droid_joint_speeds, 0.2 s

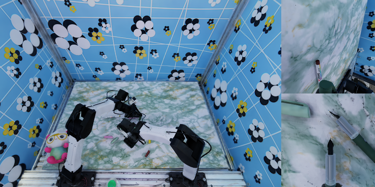R joints 58 104 66 -37 -1 4, 202 17 41, 13 23 -96, 80 -60 -4, 10. L joints -27 125 87 -24 54 -36, 364 -39 75, -15 -83 -53, -2 -53 84, 16. Camera -100 -45 895, 62 0 -78, 1 -100 0

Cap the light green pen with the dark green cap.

[-0.13, -0.33, -0.30, 0.18, 0.01, 1.39, 1.00, 0.00, 0.00, 0.00, 0.00, 0.00, 0.00, 1.00]
